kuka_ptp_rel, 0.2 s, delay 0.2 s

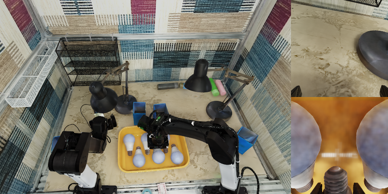R joints 59 114 87 -61 2 54, 209 13 50, 2 0 -100, 6 -100 0, 37. L joints -3 88 19 46 -10 -13, 378 312 71, 91 12 -40, 19 -97 13, 92. Camera -163 71 886, 65 0 -76, 1 -100 0

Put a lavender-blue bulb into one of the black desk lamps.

R: PTP_REL {A1 -1.76, A2 -2.33, A3 -2.24, A4 3.83, A5 -1.07, A6 1.23}
R: GRIP(14.3)
L: PTP_REL {A1 -3.67, A2 -1.10, A3 -0.22, A4 1.52, A5 -0.47, A6 -3.83}
